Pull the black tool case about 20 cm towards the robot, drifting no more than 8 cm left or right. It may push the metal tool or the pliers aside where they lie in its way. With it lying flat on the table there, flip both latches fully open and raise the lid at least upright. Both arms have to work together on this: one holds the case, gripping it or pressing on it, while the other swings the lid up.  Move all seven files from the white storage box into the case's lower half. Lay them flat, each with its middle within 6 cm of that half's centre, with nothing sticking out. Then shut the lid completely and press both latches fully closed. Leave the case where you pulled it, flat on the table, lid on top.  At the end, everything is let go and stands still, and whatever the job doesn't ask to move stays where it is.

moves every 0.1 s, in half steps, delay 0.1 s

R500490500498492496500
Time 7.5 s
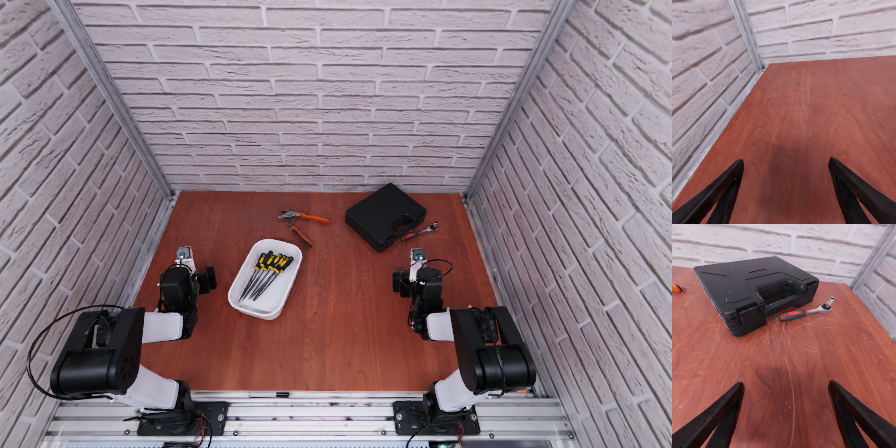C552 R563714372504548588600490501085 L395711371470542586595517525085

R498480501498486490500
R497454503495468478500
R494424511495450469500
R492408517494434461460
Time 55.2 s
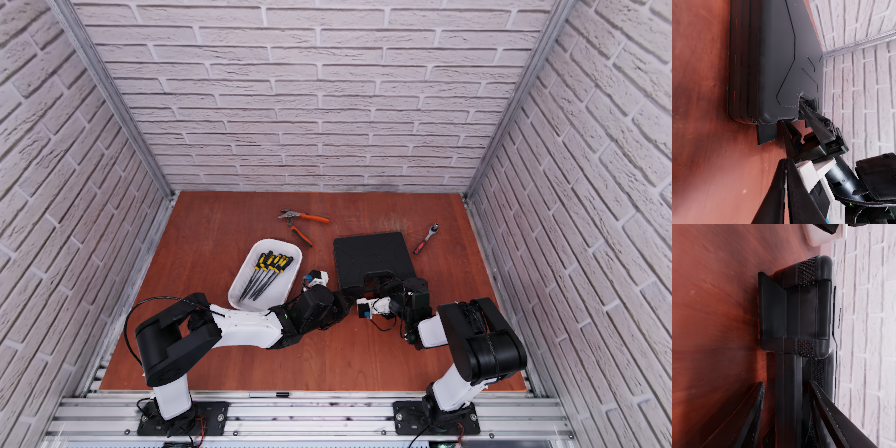C552 R534721360453551572493416554043 L517710344567552553555417510000

R500500511503500501494
R500500511503500501494
R500500509502500499494
R501500508502500499494
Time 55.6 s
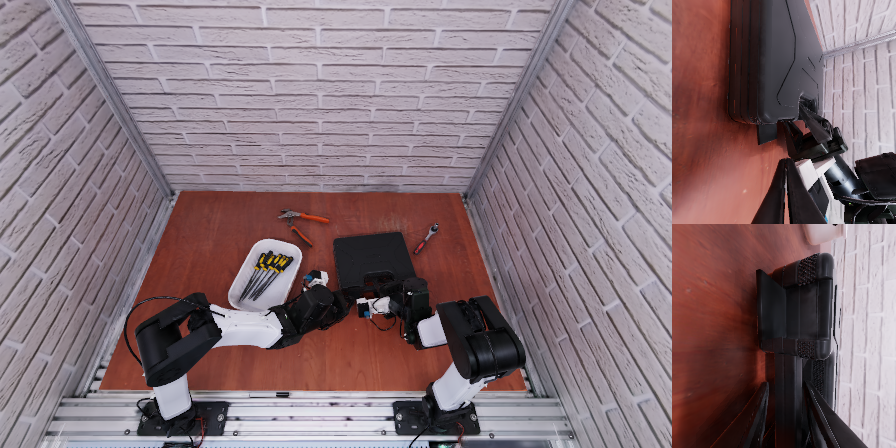C552 R534722361453550573493416554034 L517710344567552553555417510000

R501498506503500501494
R502500504500500500494
R500500500500500500494
R500498500500500500494
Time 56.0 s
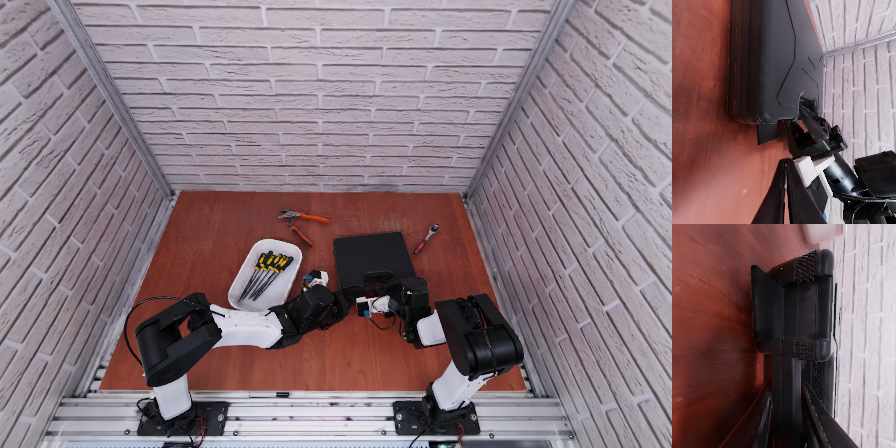C552 R534722361453550573493416553026 L517710344567552553555417510000

R500500500500500500494
R500498500500500500495
R500500500500500500495
R500498500500500500507
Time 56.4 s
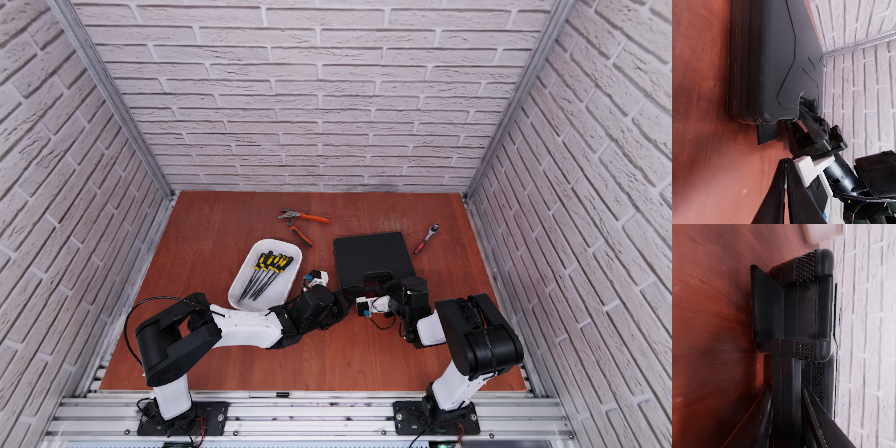C552 R534722361453550573493416553025 L517710344567552553555417510000

hold
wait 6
R502500488 L496512502
R503500477 L495522504500502500500
R505500465 L497520503
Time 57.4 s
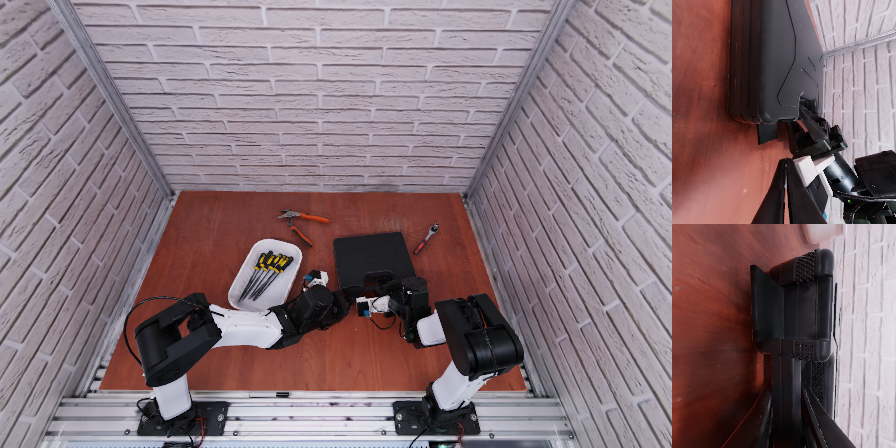C552 R534722361453550573493416553025 L516710343567552553555417511000

R506500458 L502512504
R504500470 L502510506
R501500482 L502512506
R499500492 L501514506
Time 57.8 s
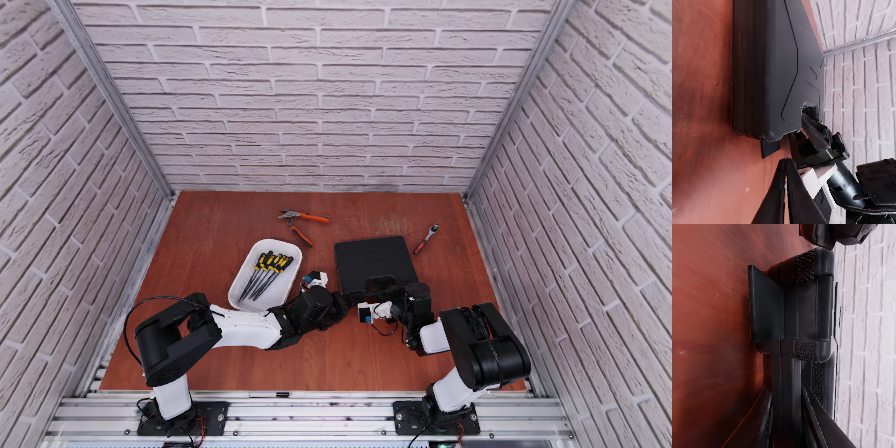C552 R535721357454550573493416554025 L516711343568551552555417510000

R499500492 L500514504
R499500492 L500516504
R499500492 L500516500
R499500492 L500514500
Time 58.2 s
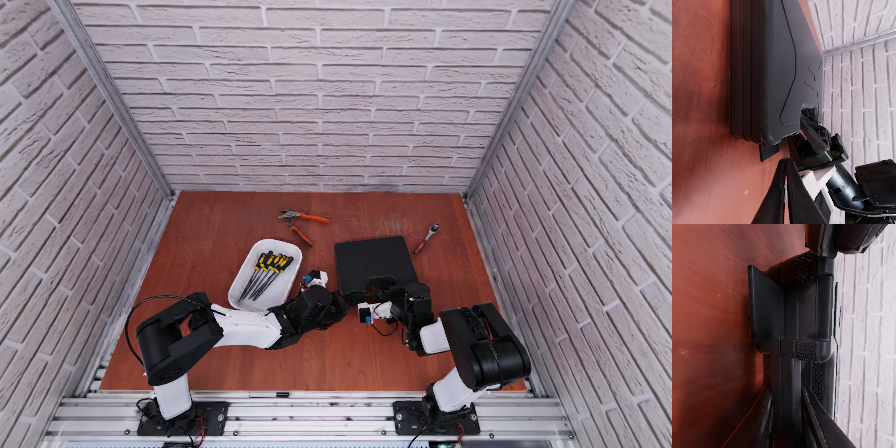C552 R535722357454550573493416554025 L516711344569551552554417509000

R498500494 L500508500
hold
hold
hold
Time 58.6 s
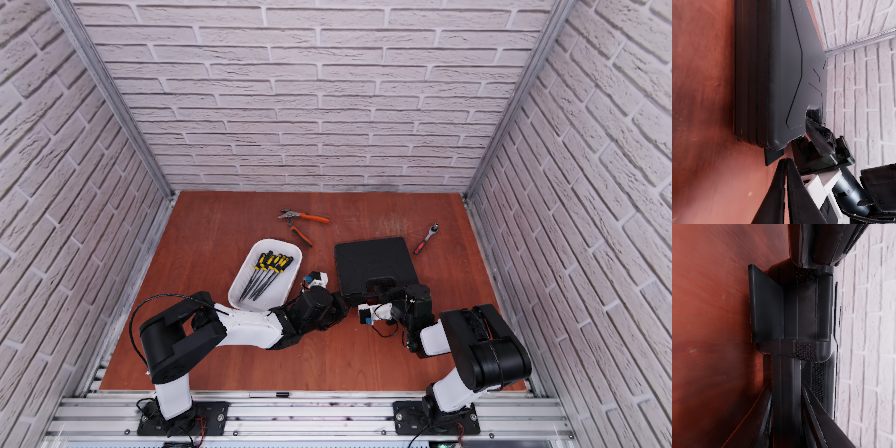C552 R535722356454550573493416553025 L516712344568551552555417510000

hold
L502510506
L507522510
L507528510
L506526508
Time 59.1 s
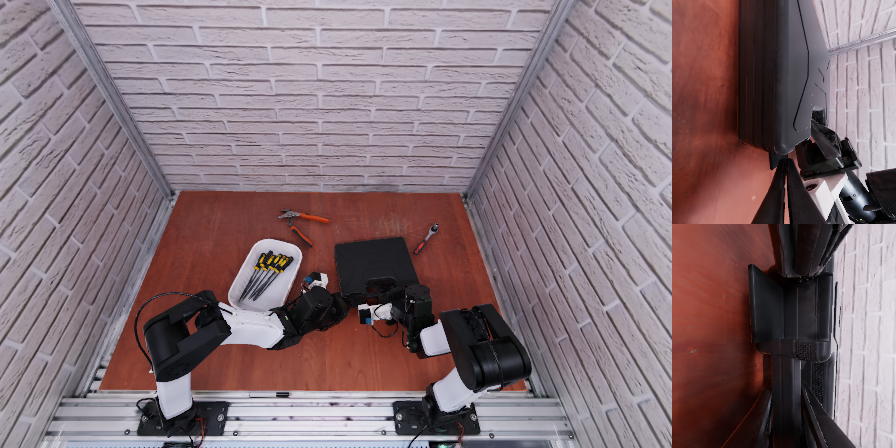C552 R535722356454550573493416553025 L516715344568552552555417510000

L501522502499500503500
L491532495495500509500
L480550485487502516500
L473568477484502522500
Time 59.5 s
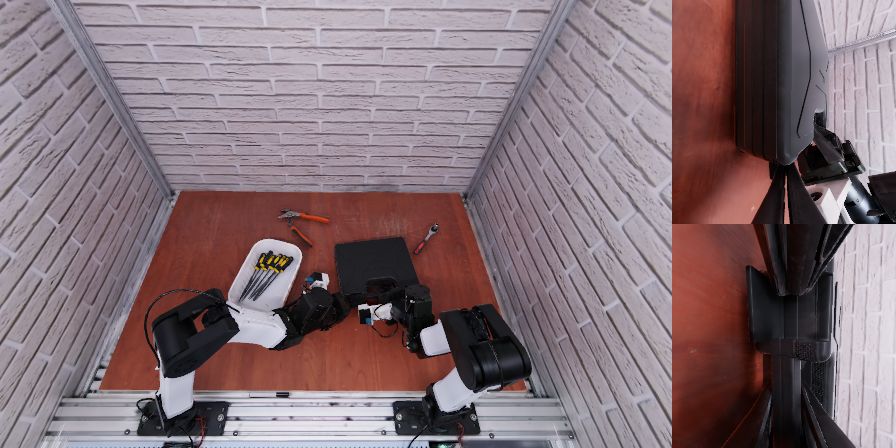C552 R535722356454550573493416553025 L517716345569549553553416509000

R498492501 L469578474481502528500
R498486501496498500500 L463586470479502531500
R499476503493498499500 L463586470480502530500
R498470505489498500500 L466582471480502528500
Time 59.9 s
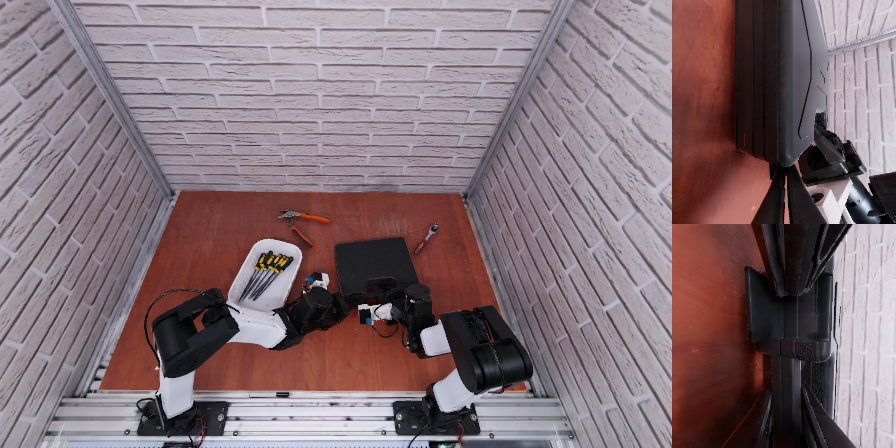C552 R535721356454551573493416554025 L517716345569550552554416509000

R498464510488498498500 L466582471480502528500
R498460512488498498500 L466582471480502528500
R499454513487498499500 L467582473480500528500
R498450516487496499500 L465582474481500528500
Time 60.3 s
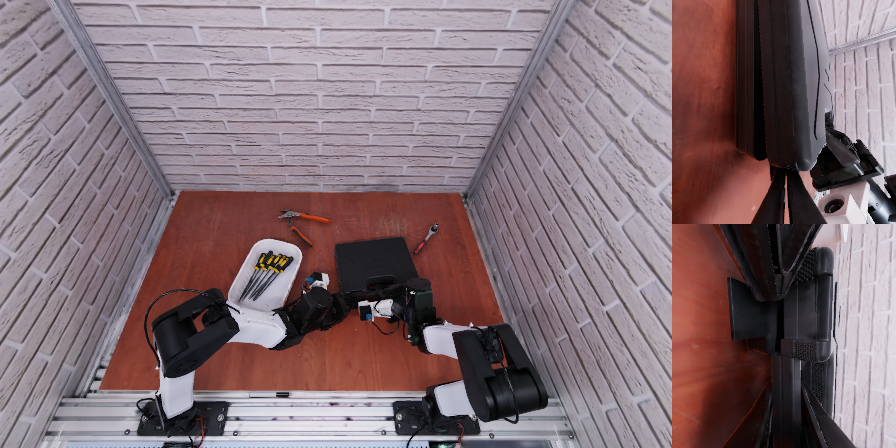C552 R536718355455557569492420560025 L517716345569550552554416509000

R498448516487496499500 L467580473481500528500
R497446519485496500500 L466580471480502528500
R498444520485498500500 L466580471480502528500
R499442522483498501500 L466580471480502528500
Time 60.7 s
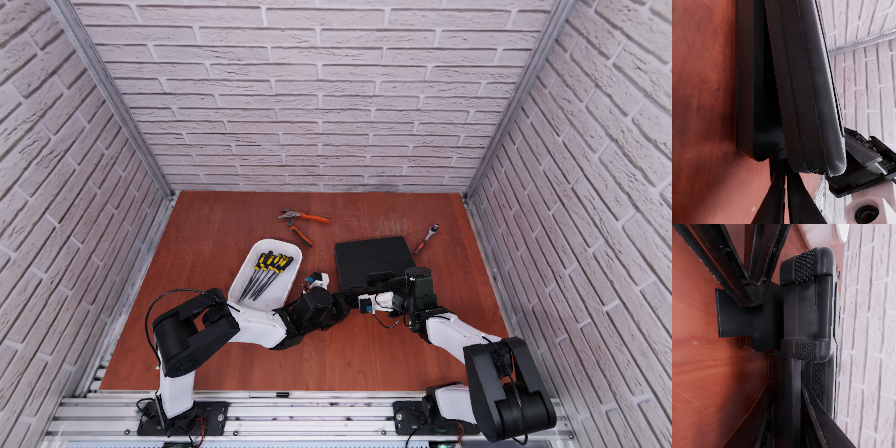C552 R535714356455564563491427568025 L517716346569549553553416509000

R499440522483498501500 L465580469480502528500
R501438522482498499500 L467580469480502528500
R499440522483498501500 L467580469480502528500
R500444520485498500500 L467580469480502528500
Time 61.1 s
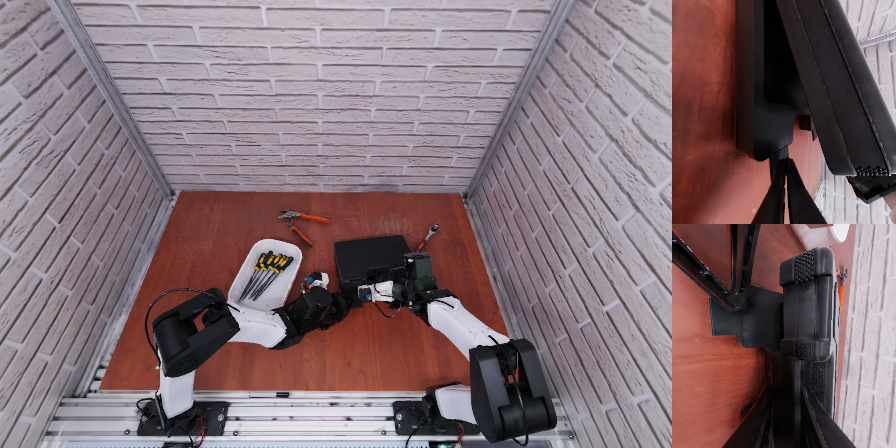C552 R535708357456572554490436576025 L517716346569549553553416509000

R499456518492498501500 L466580471480502528500
R499466513 L465580469480502528500
R501474513 L467580469480502528500
R501476513 L467580469480502528500
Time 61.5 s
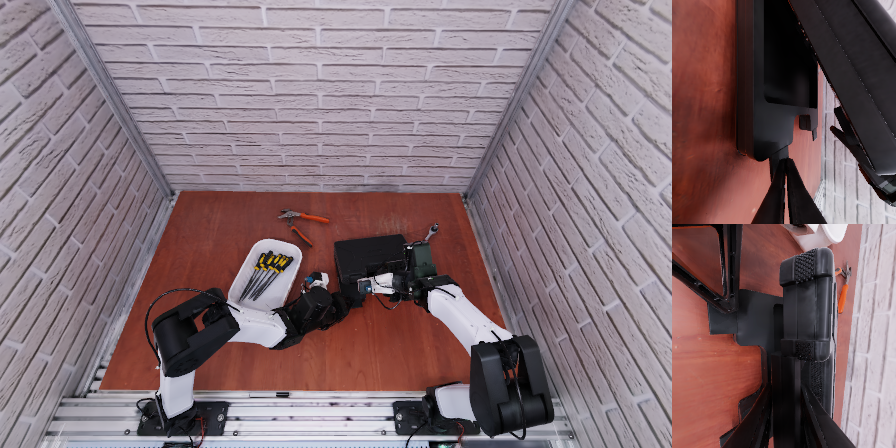C552 R535705359457575550489441580025 L517716346569549553553416509000

R500476511 L467580469480502528500
R500474511 L467580469480502528500
R500478511 L467580469480502528500
R500480509 L465580469480502528500
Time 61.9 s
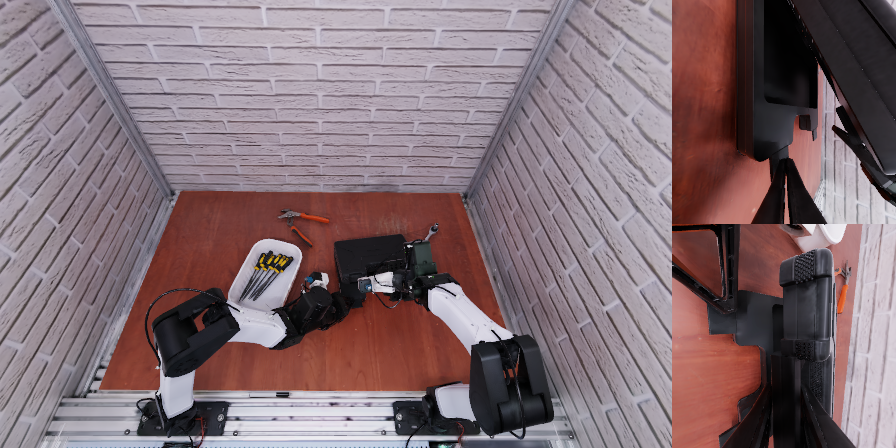C552 R535704359457576549489442581025 L517716346569549553553416509000

R499486507 L466580471480502528500
R499488507 L466580471480500528500
R499492507 L466578471481502528500
R501494506 L466578471481502528500
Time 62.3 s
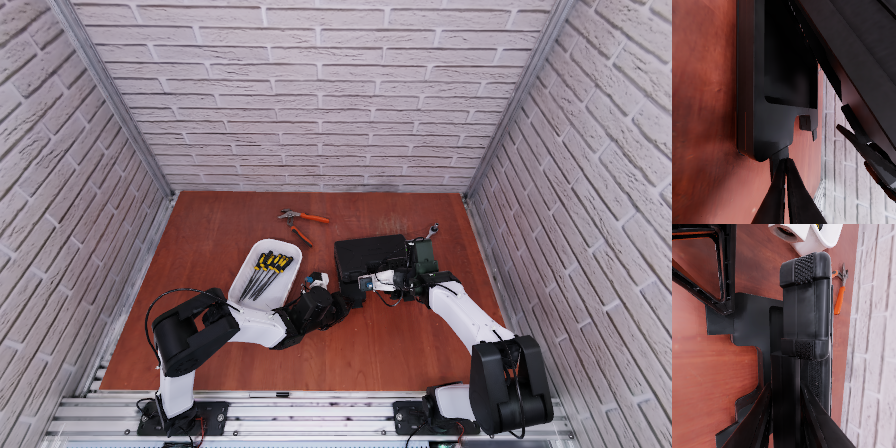C552 R535703359456575549490442581024 L517716346569549553553416509000

R500494504 L466578471481500528500
R500494504 L466578471481500528500
R500496504 L466578471480500528500
R500496504 L464578472480502528500
R500496504 L464578472480500528500
R500496504 L466578471480500528500
R500496504 L466578471481500528500
R500496504 L464578472480500528500
R500496504 L464578472480500528500
R500496504 L464578472480500528500
R502496504 L464578472480500528500
R502496504 L464578472480500528500
R502496504 L464578472480502528500
R501496502 L470566476482500525500
R502496499 L473554479485500522500
L484528487491500515500
L494498496496500506500
L495492504497500503500
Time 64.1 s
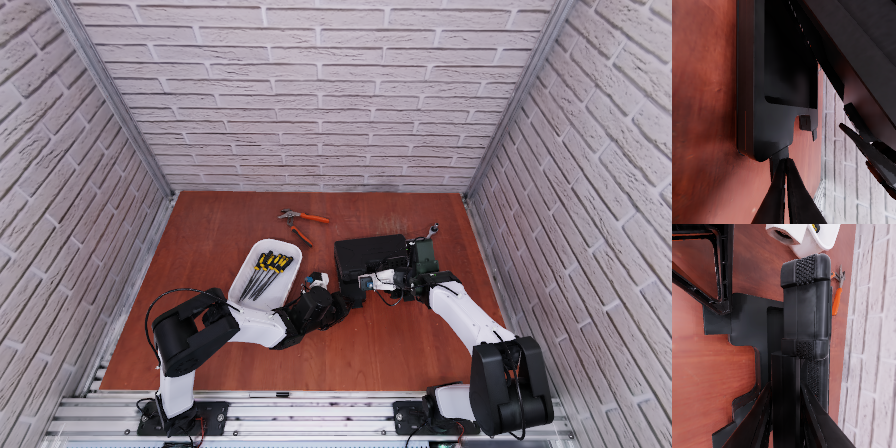C552 R535702360455574550489440579024 L517716346569549553553416509000

R501504497 L497484512499500503500
R502506495 L494486531
R502506495 L488490549
R502508495 L493480560
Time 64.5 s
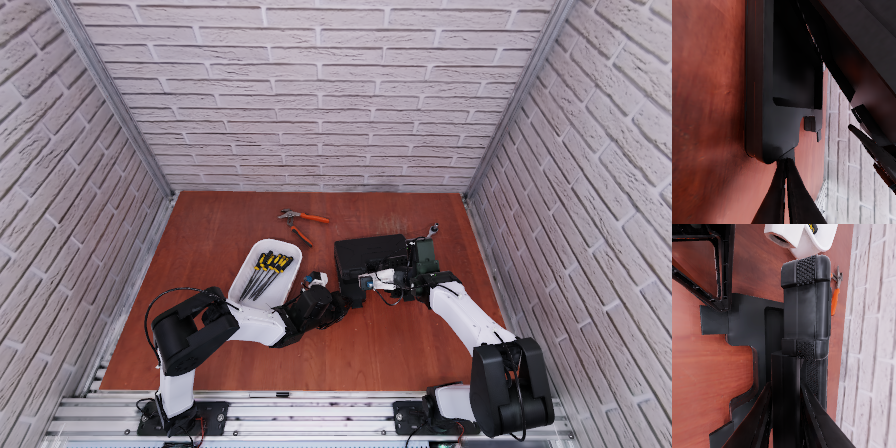C552 R535701360455574551489439579024 L515718347568552551556417510000

R502508495 L498478555
R504510494 L506480534
R504508494 L510484518
R502510495 L511490510
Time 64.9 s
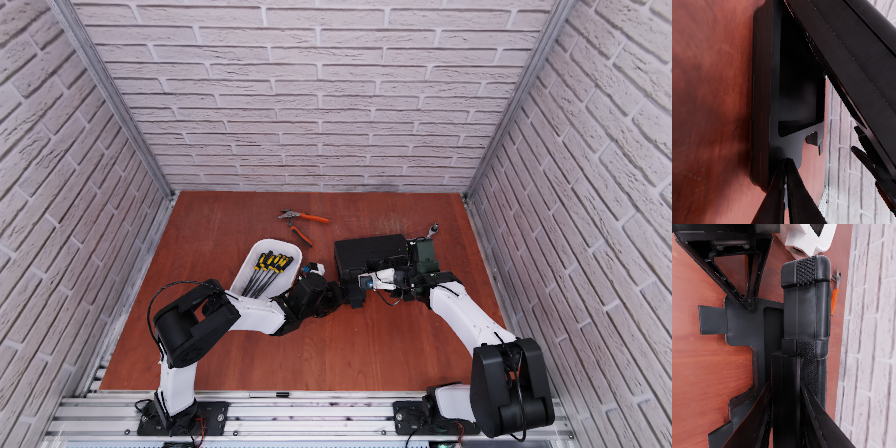C552 R535701360455573551489439578024 L514718354568553551556418511000

R501510493 L508494509
R502510495 L503508503498500501500
R502508495 L496522495494500507500
R504502498488502498500 L486546482487502514500
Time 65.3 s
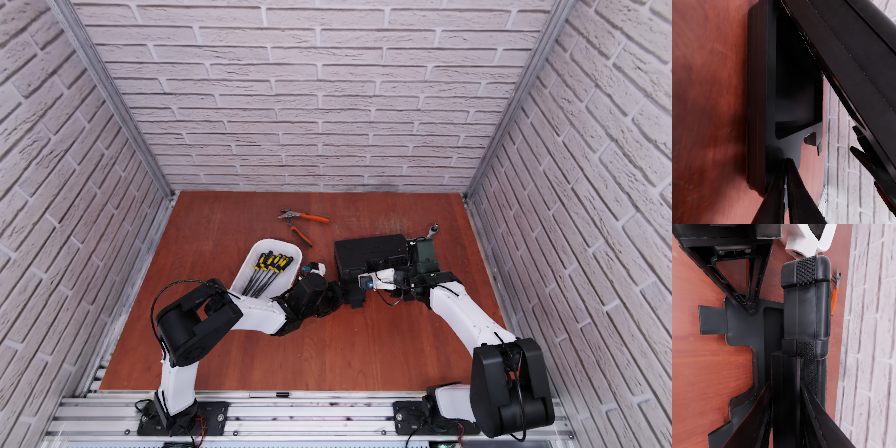C552 R535701360455573551489439578024 L514718355569551552555417510000

R503494501483502496500 L475568472480502524500
R501484506474502496500 L470582465475504528500
R498480510465500495500 L465592460474504531500
R498478512463500494500 L465592460474502531500
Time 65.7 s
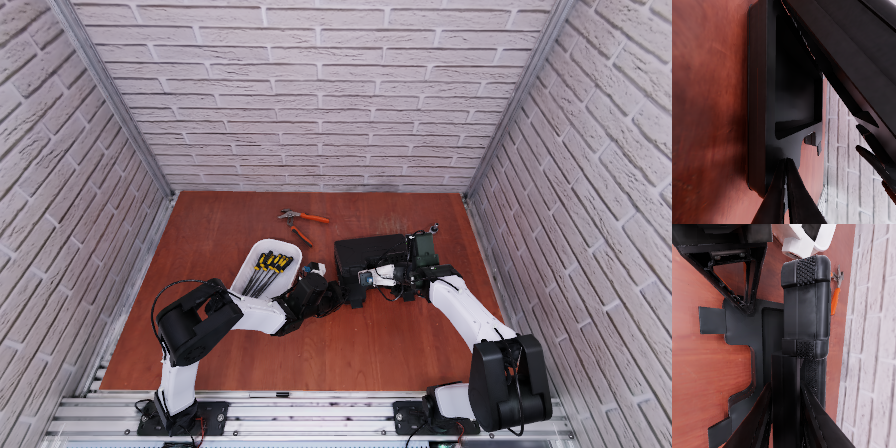C552 R534698361456576547489443581024 L514718355569551551555417510000

R498480512461500495500 L466590462474502531500
R497482514462500497500 L464590463474502531500
R498484516462500497500 L463590466474502531500
R496486517462500499500 L463590464474502531500
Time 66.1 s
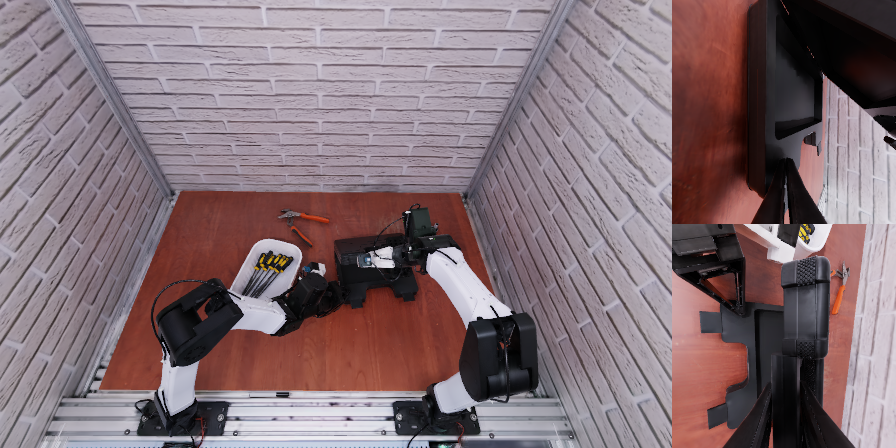C552 R534692366458583537488455588024 L514718355569551551555417510000

R495490518465498500500 L464590463474502531500
R492492527468498503514 L464590463474502531500
R490494533472496506500 L464590463474502531500
R490502526475496507496 L464590463474502531500
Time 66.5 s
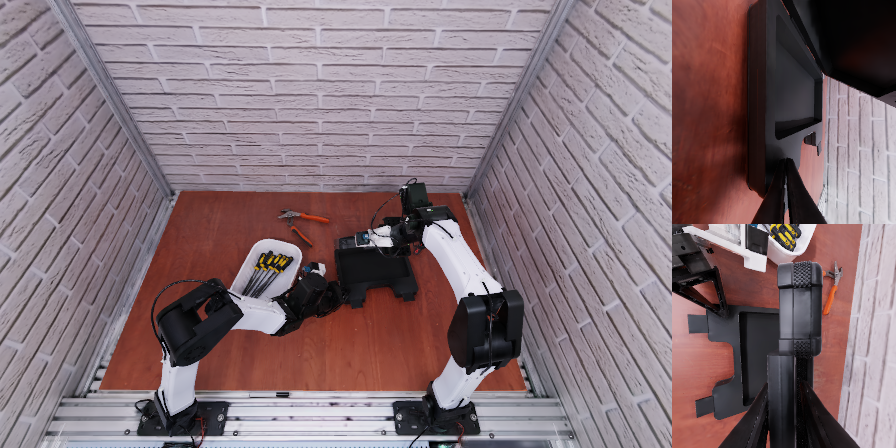C552 R532684376458585532488460591032 L514718355569551551555417510000

R491510515476496506494 L464590463474502531500
R495524493476496504495 L463590464474502531500
R497532482475496502500 L463590464474502531500
R498536475475496502500 L464590463474502531500
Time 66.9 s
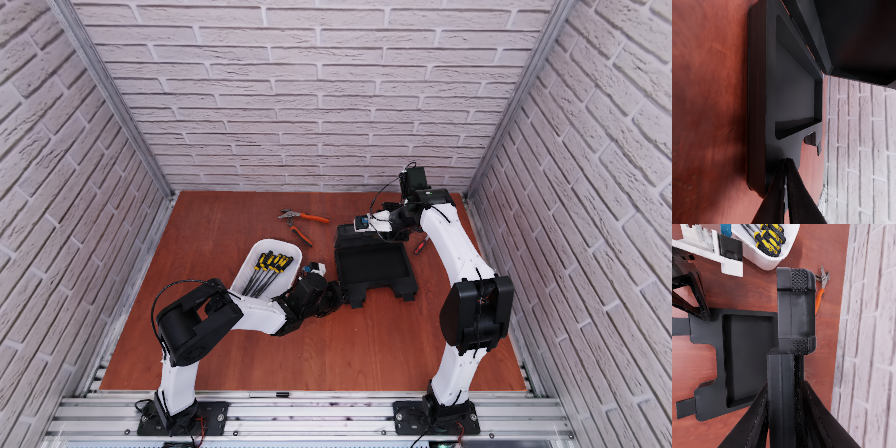C552 R531680382456584532489460591028 L514718355569551551555417510000

R498536475477496501500 L464590463474502531500
R498536475477498501500 L464590463474502531500
R498536475477498501500 L463590464474502531500
R500534476478498501500 L463590464474502531500
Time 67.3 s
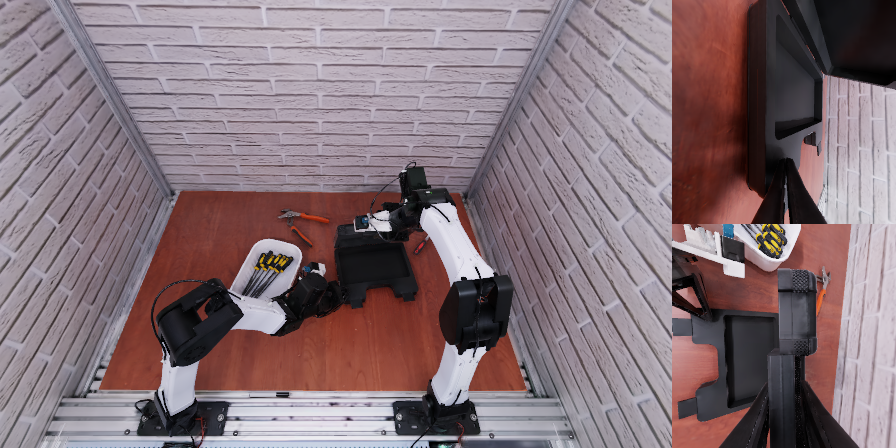C552 R531681382455584530488461591027 L514718355569551551555417510000

R501524478483498501500 L464590463474502531500
R501512482489498500500 L464590463474502531500
R500502489 L464590463474502531500
R500500496 L463590464474502531500
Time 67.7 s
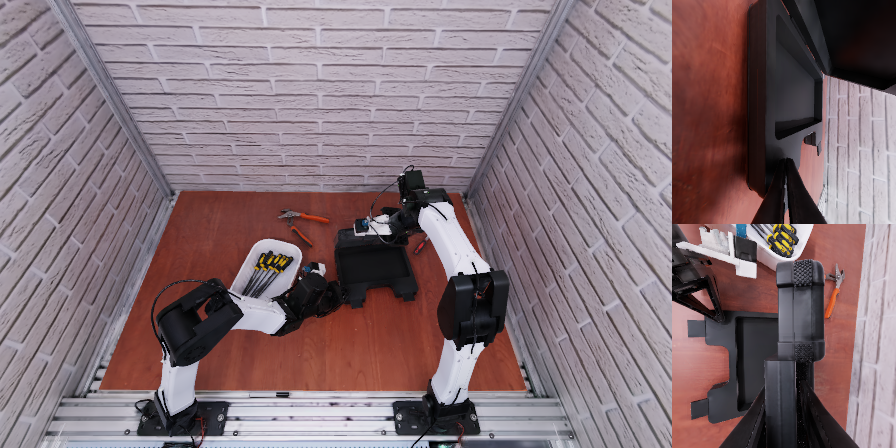C552 R531685379455586523488469594027 L514718355569551551555417510000

L464590463474502531500
L464590463474502531500
L464590463474502531500
L463590464474502531500
R498494516501500502495 L463590464474502531500
R495492528499500503495 L464590463474502531500
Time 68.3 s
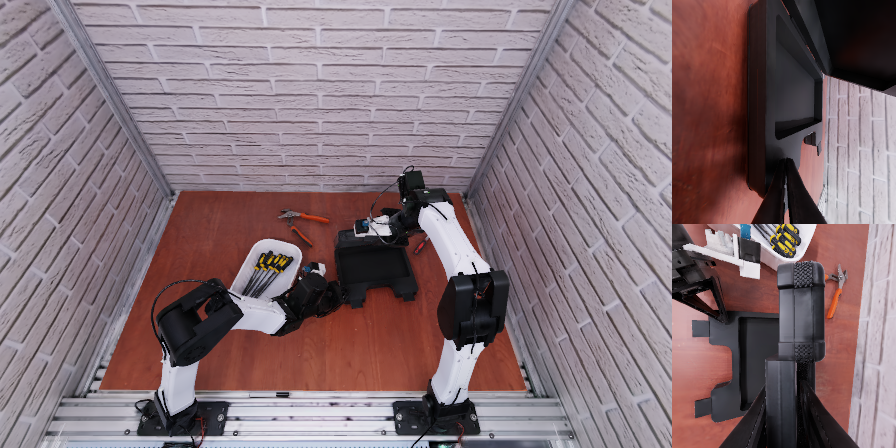C552 R531685379455586521487470594027 L514718355569551551555417510000

R494486546499500503494 L464590463474502531500
R493488553499500503494 L464590463474502531500
R494492551496500502494 L464590463474502531500
R495496544494500502494 L464590463474502531500
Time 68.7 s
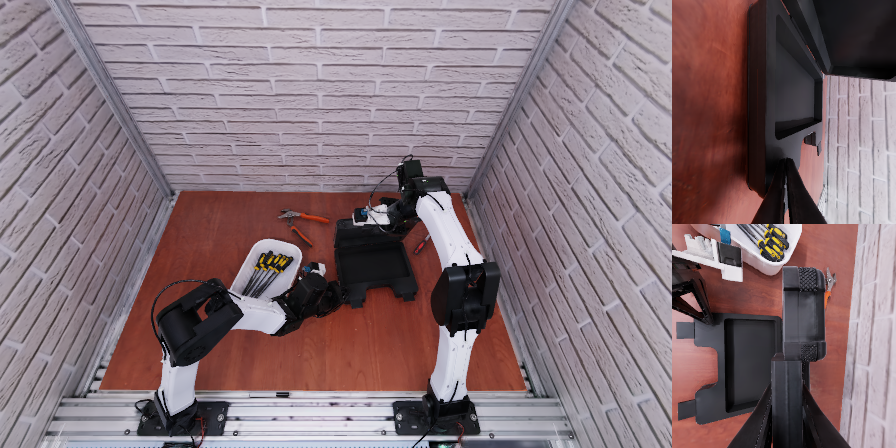C552 R530681386453586522487469594020 L514718355569551551555417510000

R495498544496500502495 L463590464474502531500
R495498548501500502495 L463590464474502531500
R493496564512500503507 L463590464474502531500
R492496577524500505500 L464590463474502531500
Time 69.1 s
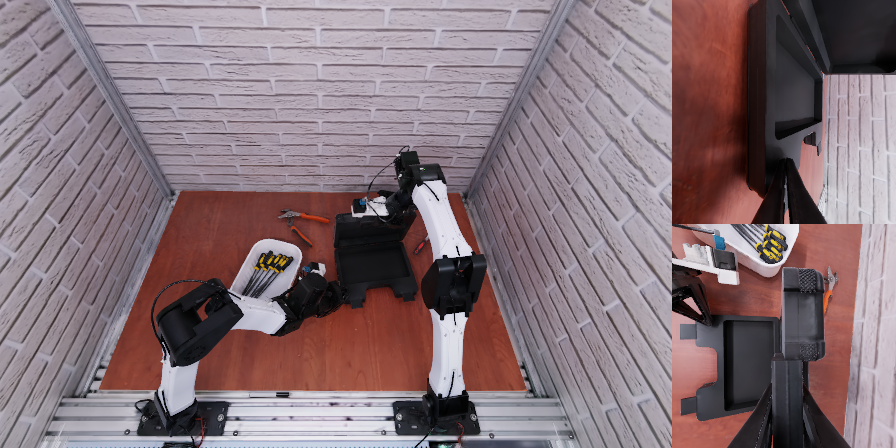C552 R529681390453587515487476596020 L514718355569551551555417510000

R489496601537500506500 L464590463474502531500
R489498616548500505500 L464590463474502531500
R489498620550500505500 L464590463474502531500
R490500618549500503507 L464590463474502531500
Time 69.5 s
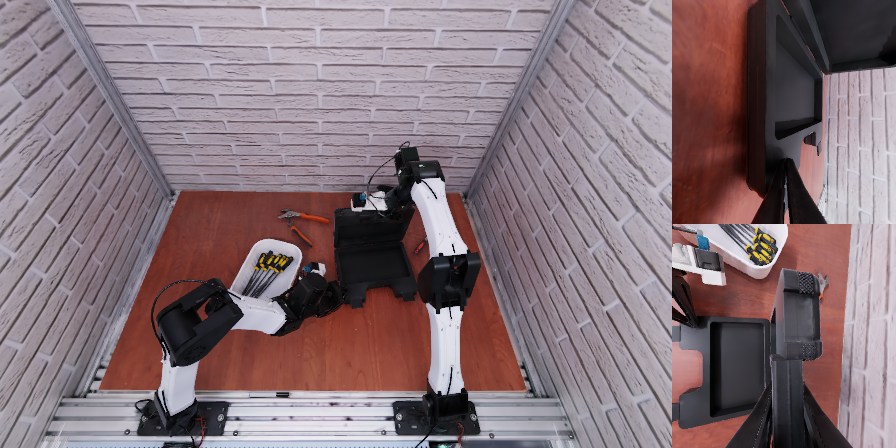C552 R528680396450584520488471595022 L514718355569551551555417510000

R494500601542500501500 L464590463474502531500
R495500583537502499500 L463590464474502531500
R498500562527502497507 L463590464474502531500
R500500550523502497500 L463590464474502531500
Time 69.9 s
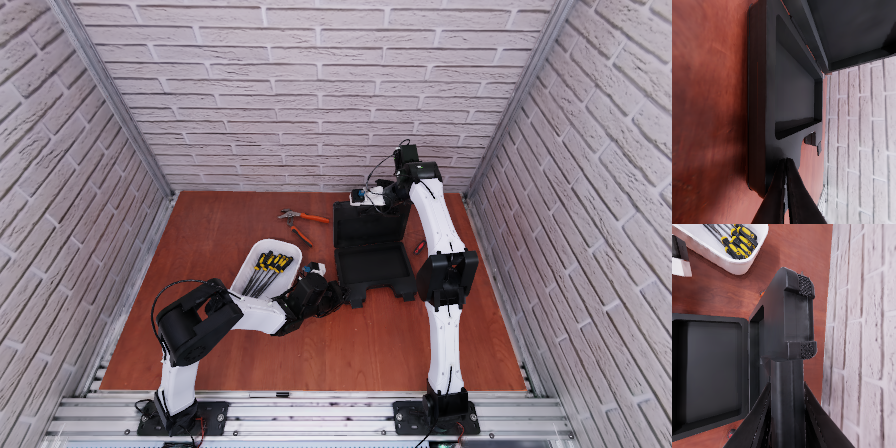C552 R527680404448580528488460591024 L514718355569551551555417510000

R501500543520502496500 L464590463474502531500
R502500540518502497500 L464590463474502531500
R502500536515502495500 L464590463474502531500
R504498529514502496500 L463590464474502531500
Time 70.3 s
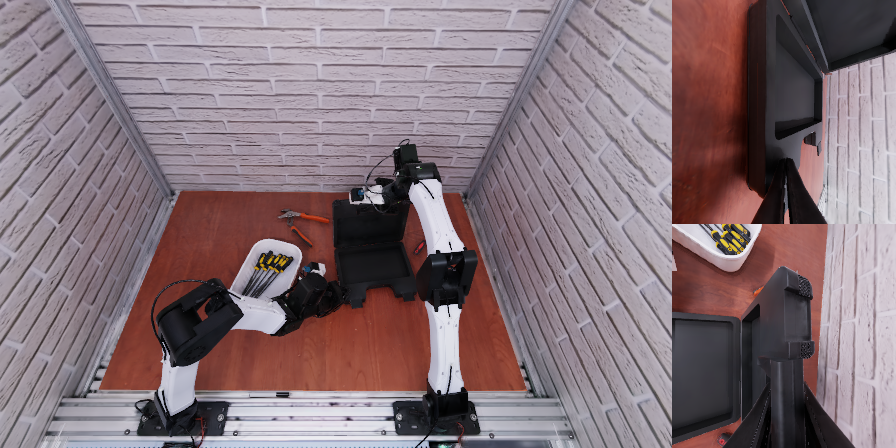C552 R526681407448579532488456589024 L514718355569551551555417510000

R504498520509502496500 L463590464474502531500
R504496509506502498500 L464590463474502531500
R504496505 L464590463474502531500
R505496502 L464590463474502531500
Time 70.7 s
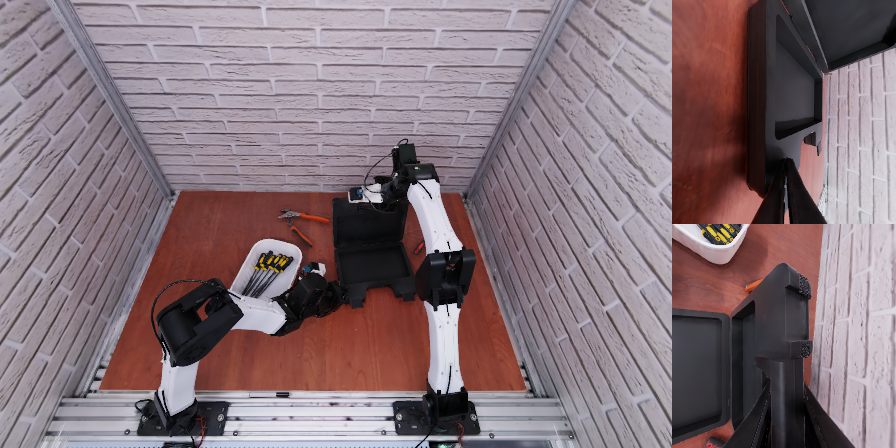C552 R526681410449578536488453587024 L514718355569551551555417510000

R504496498 L463590464474502531500
R503496497 L464590463474502531500
R505496496 L464590463474502531500
R505496496 L464590463474502531500
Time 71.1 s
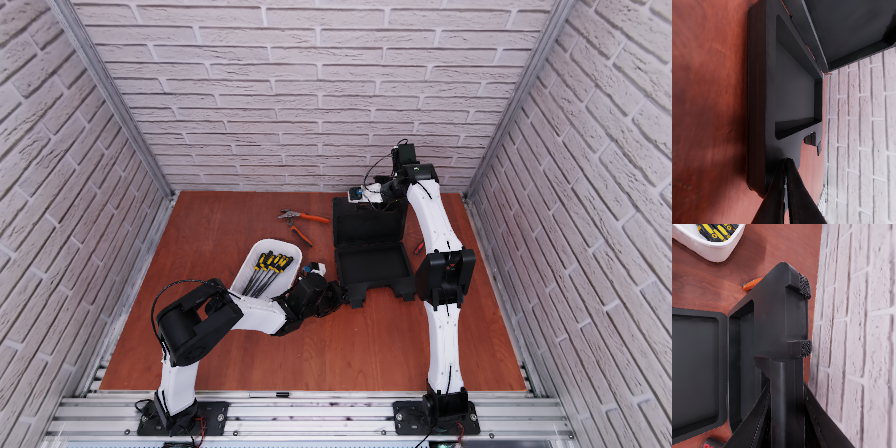C552 R526681410449578537488452587024 L514718355569551551555417510000

R504496494 L463590464474502531500
R504496494 L463590464474502531500
R504496494 L464590463474502531500
R504496494 L464590463474502531500
R504496494 L464590463474502531500
R504496494 L463590464474502531500
R504496494 L464590463474502531500
R504496494 L464590463474502531500
R504496494 L464590463474502531500
R501498497 L469580468477502527500
R498500501 L472568471480502524500
L481542482487502514500
L492516491494500507500
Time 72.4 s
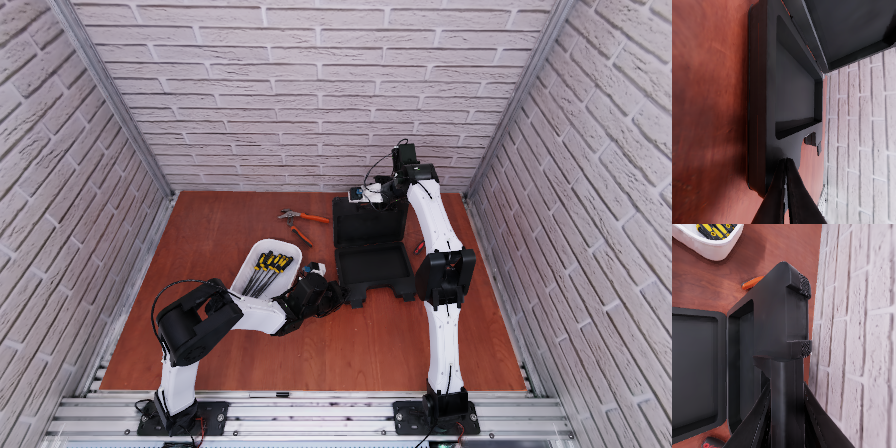C552 R527681410450578537488452587024 L515718355569551551555417509000

R492498501 L496506495497500503500
R488500503 L499496498499500503500
R486498502 L497486497501502506500
R487498501 L493474494503506512500
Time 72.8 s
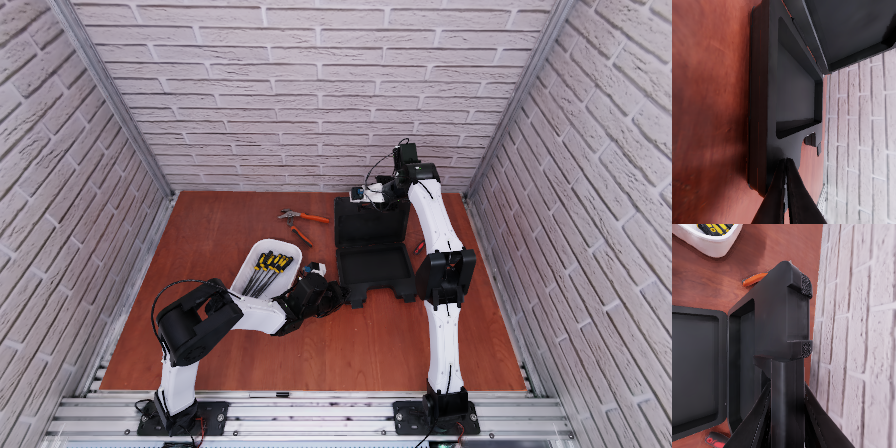C552 R528681410451579537489453587024 L515718354569551551554417509000

R487498501 L485440496510514524500
R487498501 L477406497514520533500
R487498501 L453384516522526541500
R488498503 L437364536530530539500
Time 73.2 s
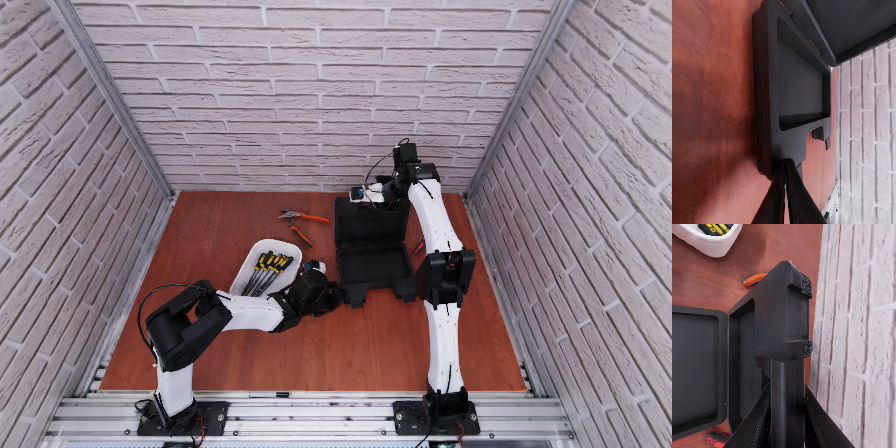C552 R528681410451579536489453587024 L511716353565560547566425504000

R490498502 L403372553537536545535
R493498503 L378392555539540551535
R494498502 L357426542540546557520
R494498502 L350446532541550559500
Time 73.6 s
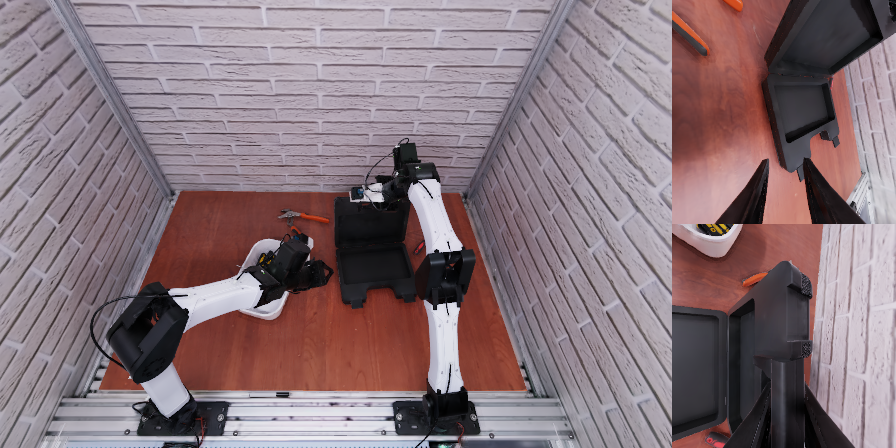C552 R528681411451579536489453587024 L494703363556569547581444486034

R494498502 L351466519541554559500
R494498502 L352478512542556558500
R494498502 L366486503540552552500
R494498502 L382490503538548547500
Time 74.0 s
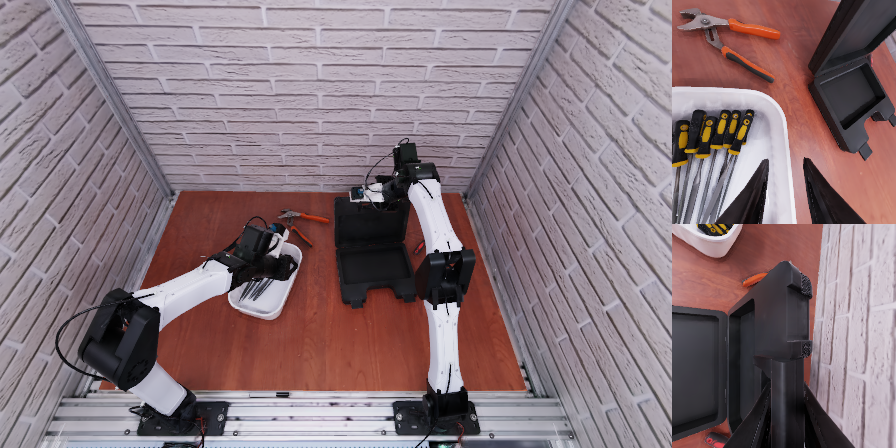C552 R528681411451579536489453587024 L468704368542578546589474463034

R494498502 L420476506534540533500
R496498502 L450464511532532523500
L482452510526524510500
L498448512523516503500
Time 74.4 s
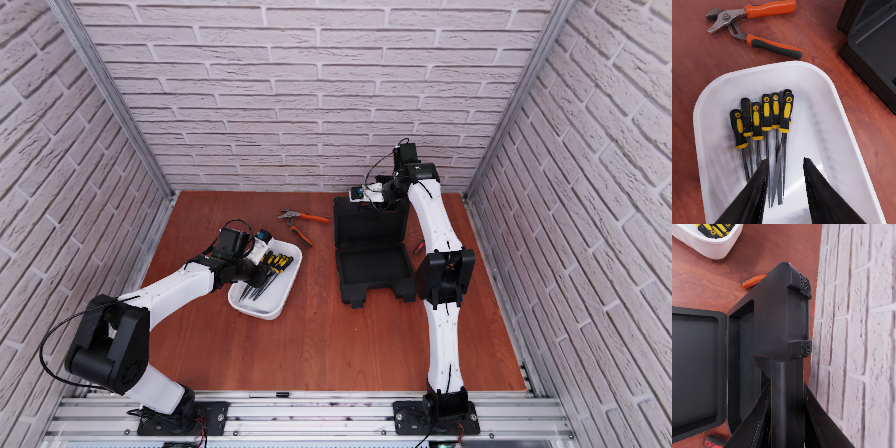C552 R527681411450579536489453587024 L453709367535582545584494446034

L505446511521510498500
L505448511517504495500
L505448511517502495500
L506446513517500493500
